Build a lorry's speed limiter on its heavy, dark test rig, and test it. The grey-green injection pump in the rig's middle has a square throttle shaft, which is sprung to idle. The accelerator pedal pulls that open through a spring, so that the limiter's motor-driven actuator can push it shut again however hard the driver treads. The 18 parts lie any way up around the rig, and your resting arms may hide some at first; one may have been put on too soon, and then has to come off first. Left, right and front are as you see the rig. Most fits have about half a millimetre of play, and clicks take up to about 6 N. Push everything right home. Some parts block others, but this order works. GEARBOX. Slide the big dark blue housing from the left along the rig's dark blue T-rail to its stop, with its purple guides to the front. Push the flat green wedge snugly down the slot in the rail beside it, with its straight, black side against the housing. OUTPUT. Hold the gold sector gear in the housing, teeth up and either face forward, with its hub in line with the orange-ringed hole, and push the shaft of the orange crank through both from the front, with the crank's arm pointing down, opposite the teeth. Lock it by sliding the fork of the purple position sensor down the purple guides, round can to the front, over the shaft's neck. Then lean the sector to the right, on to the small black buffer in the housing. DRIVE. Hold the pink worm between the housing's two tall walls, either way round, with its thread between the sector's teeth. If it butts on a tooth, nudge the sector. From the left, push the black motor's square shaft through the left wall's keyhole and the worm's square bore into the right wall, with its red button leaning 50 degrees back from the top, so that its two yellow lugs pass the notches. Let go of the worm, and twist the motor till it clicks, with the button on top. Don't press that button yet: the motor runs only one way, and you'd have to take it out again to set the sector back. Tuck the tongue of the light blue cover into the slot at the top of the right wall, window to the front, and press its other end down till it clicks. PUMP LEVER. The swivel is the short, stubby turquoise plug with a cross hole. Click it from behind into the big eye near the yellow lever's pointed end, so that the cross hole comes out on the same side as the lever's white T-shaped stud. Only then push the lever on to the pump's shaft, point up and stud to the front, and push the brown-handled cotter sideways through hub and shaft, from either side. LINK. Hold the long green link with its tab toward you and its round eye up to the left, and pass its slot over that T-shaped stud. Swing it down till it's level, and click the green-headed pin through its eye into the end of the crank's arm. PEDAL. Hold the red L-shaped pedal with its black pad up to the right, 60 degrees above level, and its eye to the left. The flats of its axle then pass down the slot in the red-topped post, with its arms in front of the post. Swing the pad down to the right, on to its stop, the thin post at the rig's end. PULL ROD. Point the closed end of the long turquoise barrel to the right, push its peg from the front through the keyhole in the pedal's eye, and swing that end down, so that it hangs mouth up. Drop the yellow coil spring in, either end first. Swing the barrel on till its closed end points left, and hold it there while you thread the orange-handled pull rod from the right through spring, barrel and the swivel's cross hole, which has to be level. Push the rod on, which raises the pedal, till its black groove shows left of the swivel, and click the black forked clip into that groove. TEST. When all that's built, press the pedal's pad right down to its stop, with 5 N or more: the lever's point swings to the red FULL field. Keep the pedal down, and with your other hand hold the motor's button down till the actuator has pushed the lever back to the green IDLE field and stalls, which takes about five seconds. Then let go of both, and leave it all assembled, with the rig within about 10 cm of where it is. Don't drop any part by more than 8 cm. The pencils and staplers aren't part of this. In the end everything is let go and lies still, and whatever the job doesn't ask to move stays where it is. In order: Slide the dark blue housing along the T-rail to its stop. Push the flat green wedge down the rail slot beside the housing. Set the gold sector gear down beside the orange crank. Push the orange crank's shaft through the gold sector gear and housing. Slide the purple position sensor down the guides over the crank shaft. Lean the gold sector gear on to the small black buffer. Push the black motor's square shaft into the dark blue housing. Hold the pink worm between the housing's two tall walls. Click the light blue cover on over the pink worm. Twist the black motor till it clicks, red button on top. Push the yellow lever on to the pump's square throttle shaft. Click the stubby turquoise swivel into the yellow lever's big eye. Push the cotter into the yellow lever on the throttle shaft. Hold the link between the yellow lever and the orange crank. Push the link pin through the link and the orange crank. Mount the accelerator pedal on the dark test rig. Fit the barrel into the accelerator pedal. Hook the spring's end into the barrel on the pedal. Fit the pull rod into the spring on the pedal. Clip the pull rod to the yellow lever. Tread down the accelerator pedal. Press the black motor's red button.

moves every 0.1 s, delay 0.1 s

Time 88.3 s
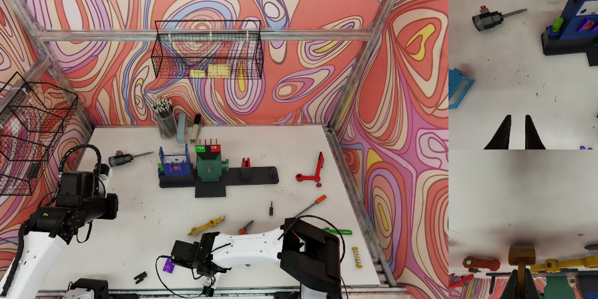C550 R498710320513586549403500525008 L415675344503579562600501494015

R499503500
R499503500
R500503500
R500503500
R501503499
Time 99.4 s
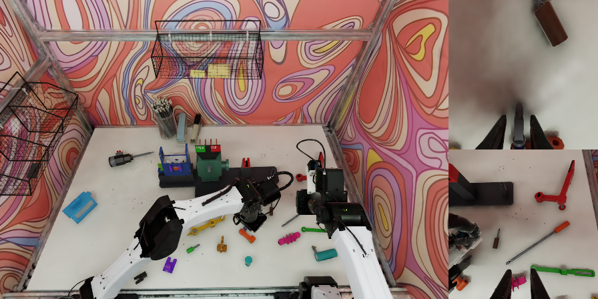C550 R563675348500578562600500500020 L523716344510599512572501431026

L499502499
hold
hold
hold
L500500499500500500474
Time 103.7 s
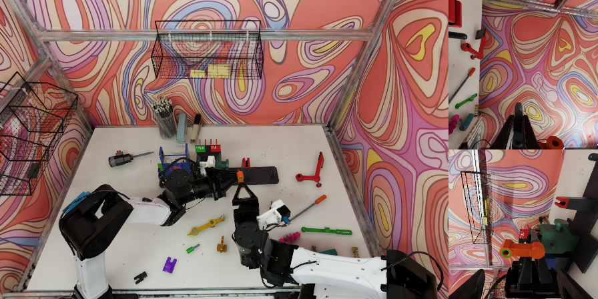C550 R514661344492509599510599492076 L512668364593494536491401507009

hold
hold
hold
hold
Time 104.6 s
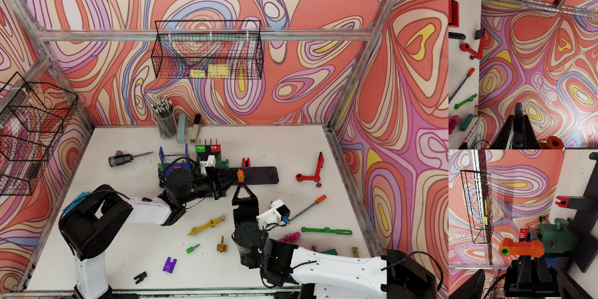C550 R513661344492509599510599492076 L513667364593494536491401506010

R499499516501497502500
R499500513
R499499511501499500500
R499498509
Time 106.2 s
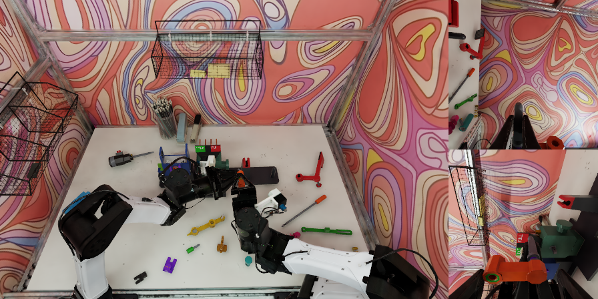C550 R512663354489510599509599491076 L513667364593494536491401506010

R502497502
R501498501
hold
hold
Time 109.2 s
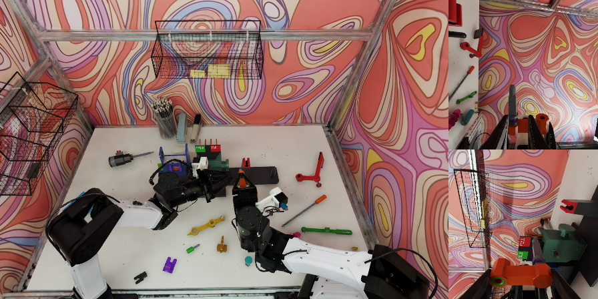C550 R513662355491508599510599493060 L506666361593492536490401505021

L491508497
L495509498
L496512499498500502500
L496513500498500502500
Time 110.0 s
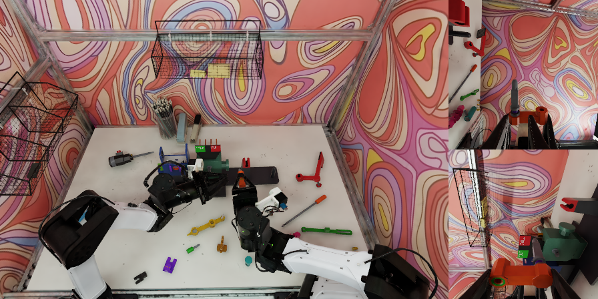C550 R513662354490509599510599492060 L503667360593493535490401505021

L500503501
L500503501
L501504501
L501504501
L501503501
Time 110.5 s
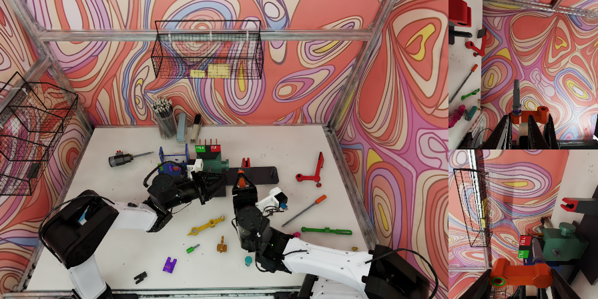C550 R513661354490508599509599493060 L502667360593493535491401505021

hold
hold
hold
R501492500497500497490 L501513495510501510505
R502484499495500493490 L502526489520503521505
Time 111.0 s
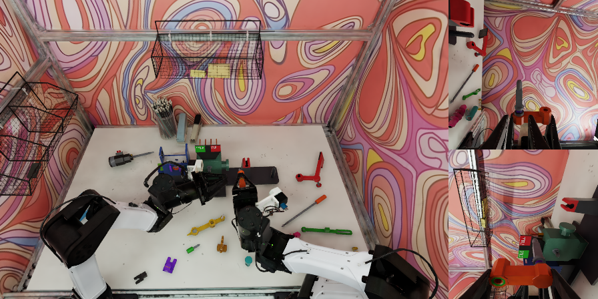C550 R513662354490509599510599492060 L502668360593494535491400505022

R500461500498500498490 L501538482530507530512
R497443502502500504490 L499542476537510535509
R498458502502500504490 L495538470542515534514
R498480501 L493534467544518533510
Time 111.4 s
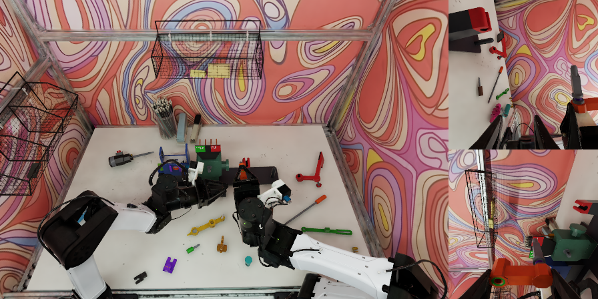C550 R513649354490509599509599492060 L502679357595510531517404478036

R499497501 L491534464544522531514
R498499501 L489534461544525530509
R498497501 L487533457543528527514
R498495501 L485532454542531525510
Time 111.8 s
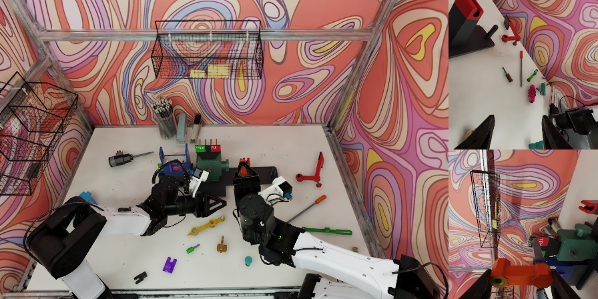C550 R513648354490509599509599492060 L499687350594526523534426442051

R498495501 L483530451541534522514
R498495501 L482528450539536520510
R498497501 L481524449537537516519
L480521450534537513514
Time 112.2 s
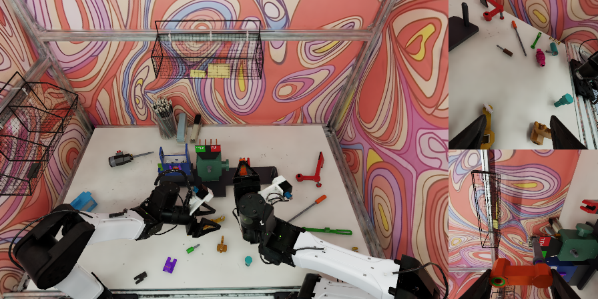C550 R513647354490509599509599492060 L495695339590542510526465410069

L483514458527531509507
L487508465520524506500
L492503475512516503500
L495501481505511502500
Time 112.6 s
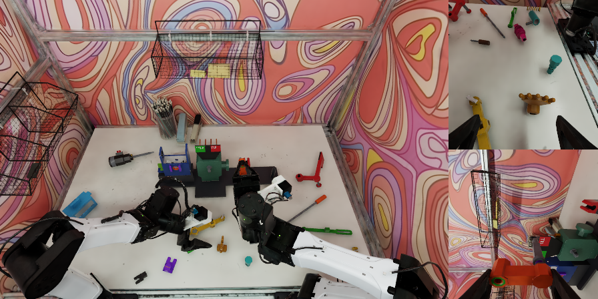C550 R513647355490509599509599492060 L490700329586551498500496400083

L497500486501507501500
L498499487499505501500
L499498489498504500500
L499497489497503500500
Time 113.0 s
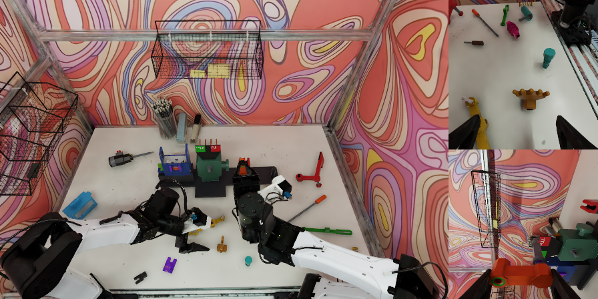C550 R513647355490509599509599492060 L489701327585552496493503400083

L500497491498502500500
L500498493
L500500496
L499502498
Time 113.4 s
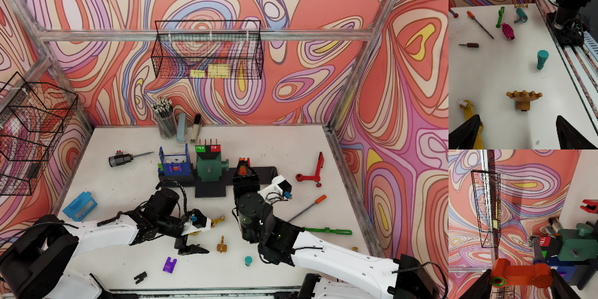C550 R513647355490509599509599492060 L489700325585552493491502400083

hold
hold
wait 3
L506501501500500499500
L511501501501500498500
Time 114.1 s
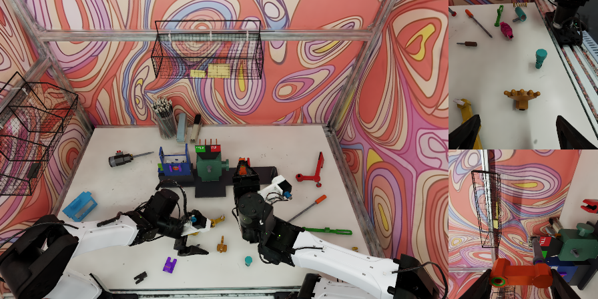C550 R513647355490509599509599492060 L489700324585552493490502400083

L516505501
L518509501501500498500
L516511503
L513510505502499500500
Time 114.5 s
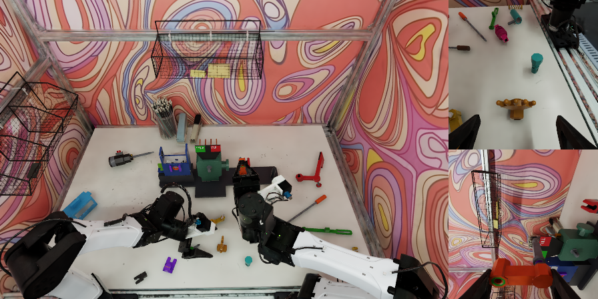C550 R513647355490509599509599492060 L493702322585551489487500401083

L511508506
L510507507502498500500
L510505508502497500500
L510504509502497500500
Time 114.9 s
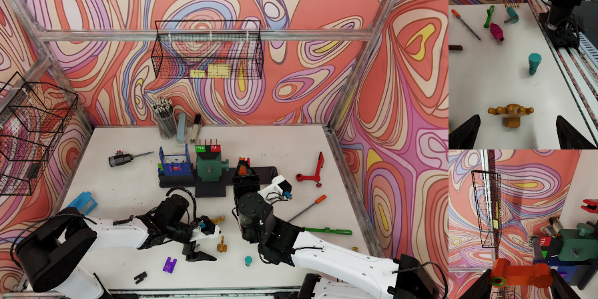C550 R513647355490509599509599492060 L496704320585551488486499401083

L511504509503497500500
L511504509503497500500
L510503509503498500489
L509502510503498500489
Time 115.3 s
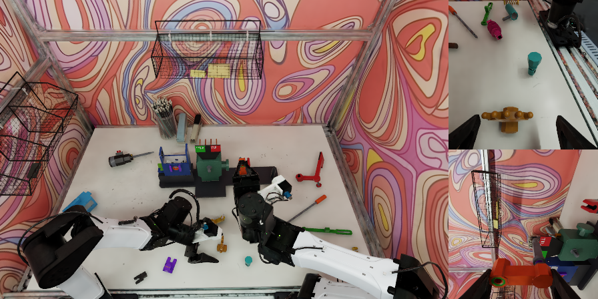C550 R513647355490509599509599492060 L497706319585552487486498401080

L508500511503498499493
L507499511503497499500
L507499510503497499500
L506498510504498499500
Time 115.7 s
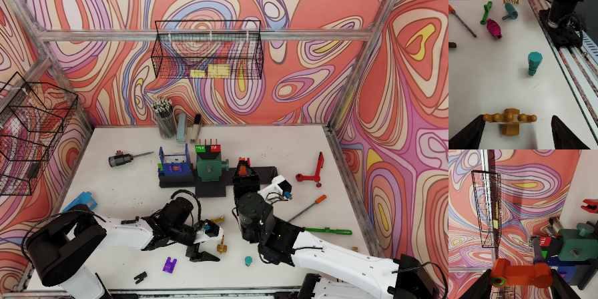C550 R513647355490509599509599492060 L498707320585552487486498401072

L506499509504498500500
L504499509503498500500
L503499506
L501500503
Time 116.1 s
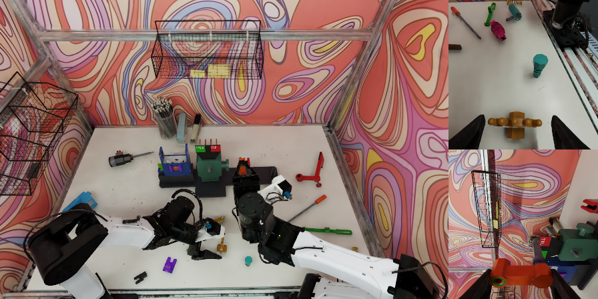C550 R513647355490509599509599492060 L499707321585552489488500401072

hold
hold
hold
hold
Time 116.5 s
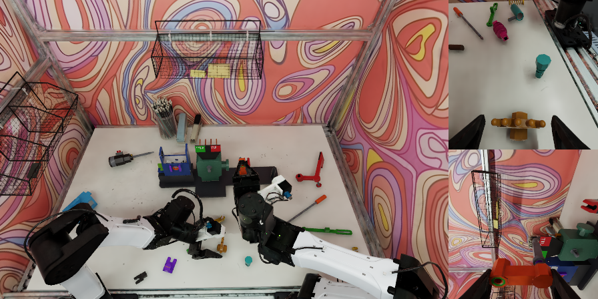C550 R513647355490509599509599492060 L499707322585552490488501401072

L500500500500500500470
L500500500500500500470
L500500500500500500485
L500500500500500500488
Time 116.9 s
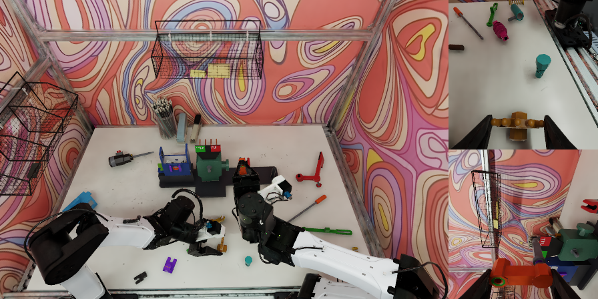C550 R513647355490509599509599492060 L499707322585552490488501401055

L500500500500500500488
L500500500500500500488
L499502499499500501490
L498504497498500502490
L496496498497498503490
L495488499496497505490
L495480506494487506490
L496473513493479506490
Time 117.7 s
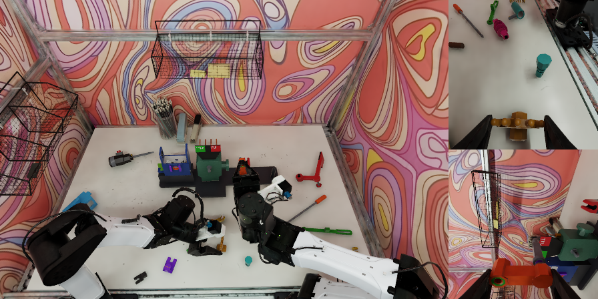C550 R513647355490509599509599492060 L499706323584554491490499400055

L493480519489466504490
L490491524485457503490
L485495528486454500490
L482494533489455497490
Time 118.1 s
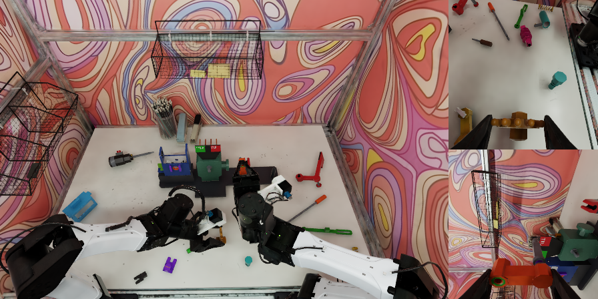C550 R513647355490509599509599492060 L498699327582557511519491402055

L482475545498460492490
L483459554505465489490
R500499500 L482444560511468487490
R500498500501500499490 L481433564514469486490
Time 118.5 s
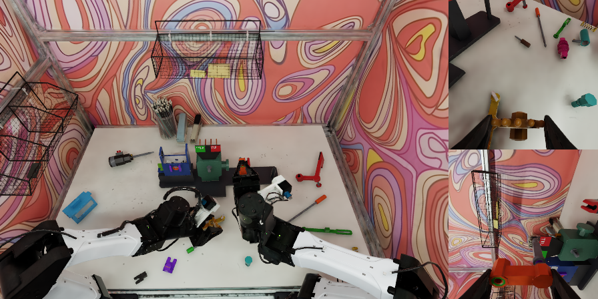C550 R513647355490509599509599492060 L494696337575555537551487415055

R493499502502499493490 L478424564516470485490
R487501505503499487490 L474421560516470484490
R478505508503498480490 L467420554516470484490
R473507509503497476490 L462420550515471483490
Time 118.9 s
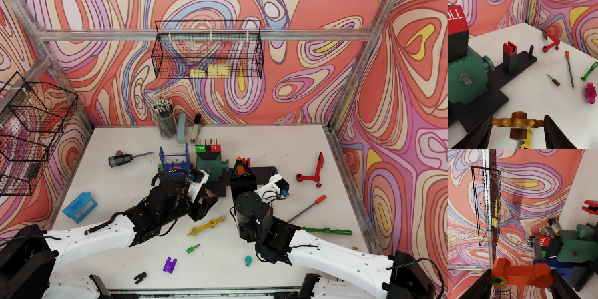C550 R510648356490509599516598493060 L489677355566540563572490431055

R470508509504497474490 L456419544515471483490
R469510509504497473490 L452417540516471482490
R469513509505497473490 L448417533516471481490
R470514508505497473490 L444416528516471481490
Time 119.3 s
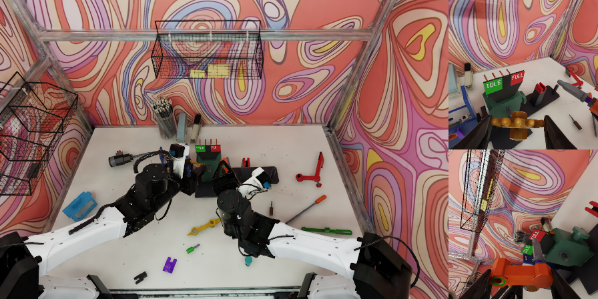C550 R500653360488511599541591495060 L478656369550522583586488451055

R471516508505498473490 L440416522516471480490
R471516507505498473490 L436416516516471479490
R472518506505498472490 L433418508516472479490
R473521505505497472490 L431421503516473478490
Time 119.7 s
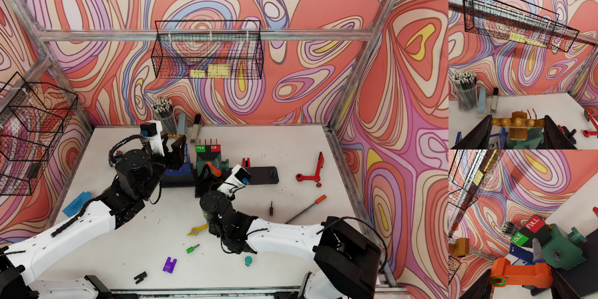C550 R491660363487511599562578499060 L465637376531505595593480470055

R474523505505497472490 L430423495516474478490
R474525504505497472490 L430426490516474478490
R474527503505497472490 L435436486514477481490
R475528502505497472490 L440445485512479483490
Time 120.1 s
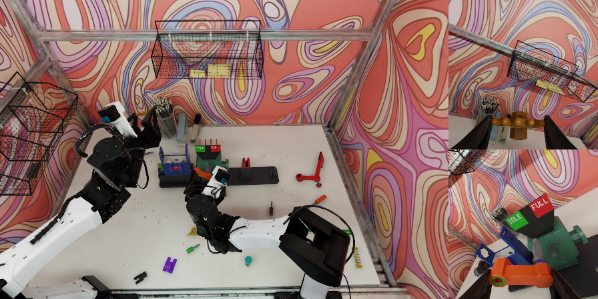C550 R481671365486513598584554505060 L444612378502485599593464493055

R477530501505497473490 L461473495504486491490
R478532501505497473490 L481496505496491497490
R480534499506497472490 L506530519485498506490
R482535499506497471490 L523556530477502513490
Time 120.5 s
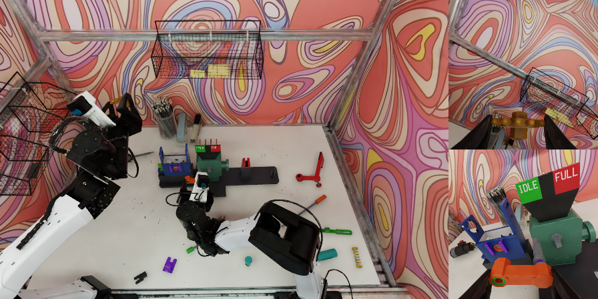C550 R473683366486514598595528510060 L434603377487480597589455503055

R485530498506498470490 L530574533472504516490
R487525498506498469490 L530578530471505517490
R489513498508499468490 L529575522472506517490
R491507498508499467490 L526571516474507516490
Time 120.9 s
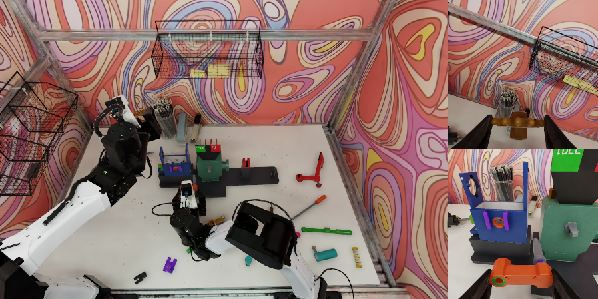C550 R468694366486514598599498515060 L442625388490506599595472512055

R493502498509500466490 L524572511474507516490
R494500498508500466490 L523573508474507517490
R494500497508500466490 L521571504475507516490
R494502497508501466490 L518568501476507515490
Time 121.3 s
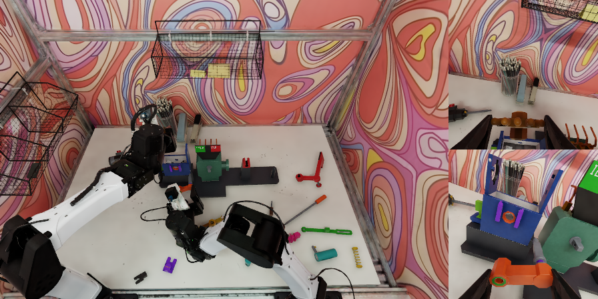C550 R465695367488511599593466515060 L450649393493532595599490510055

R493503497507501466490 L513555499482505511490
R493504497507501465490 L510543499487504508490
R494503496506501465490 L506528499493502505490
R495503496506502466490 L503519500497501502490
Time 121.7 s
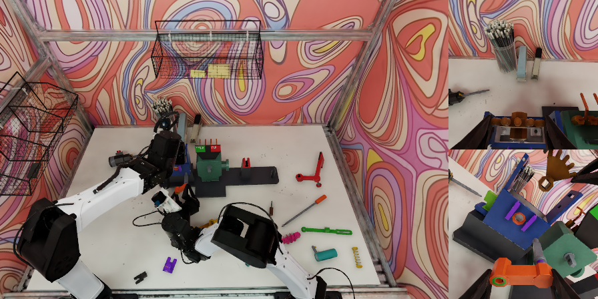C550 R462695367490507599576436512060 L455667394494549587600503505055

R495504496506502466490 L500516499
R494505496506502466490 L498517497499500502490
R495506495505502465490 L498515497
R495505495505503465490 L499510498
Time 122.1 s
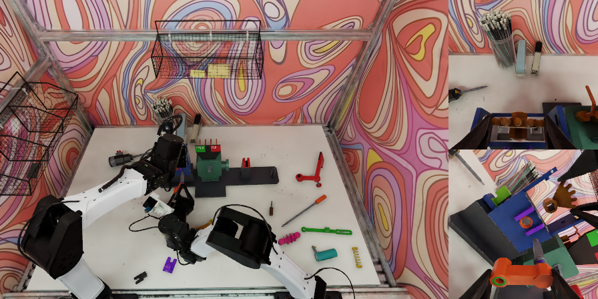C550 R460695367492504600552415508060 L455672394494551586600504505055

R495505495505503466490 L499505499
R495506495504503467490 L499504499
R496507498503502471490 L499504498
R497508501502502475490 L498504498
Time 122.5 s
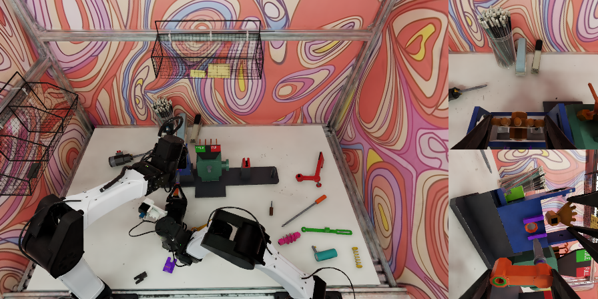C550 R458696366495502600526403503060 L456672394494551586600505505055

R497507505502501483490 L498504498
R497507509501500489490 L498502499
R500506511501501494490
R501505511500501498490
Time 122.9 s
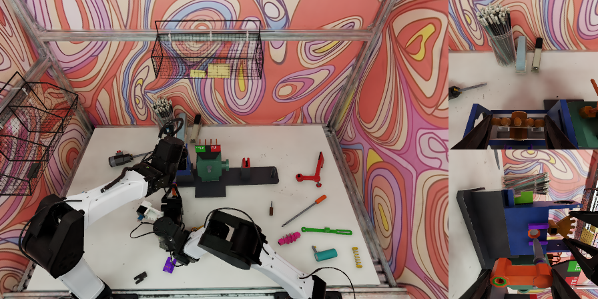C550 R455697367496501600506400501060 L455674393494551586600505504055

R503505509
R503506505
R501508502
R500508501
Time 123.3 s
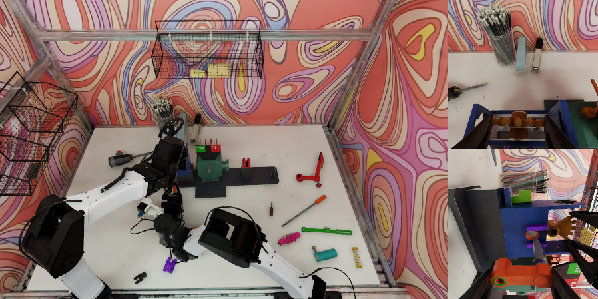C550 R456696370497500600506400500060 L455674393494551586600505504055

R500508501
R500508501
R500507501
R501506501
